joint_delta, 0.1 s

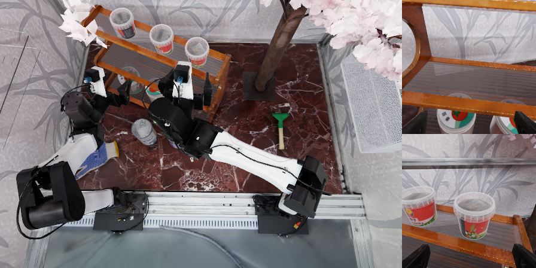R joints 63 105 90 -5 70 17, 351 34 338, 98 -15 -10, -15 -99 1, 93. L joints 12 85 34 39 30 2, 422 305 194, 93 -32 -17, -31 -95 6, 92. Camera 20 -3 855, 29 1 -96, 1 -100 0

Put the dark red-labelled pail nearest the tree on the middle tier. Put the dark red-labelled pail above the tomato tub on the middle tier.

R489508503514488489501 L478424540374459493501
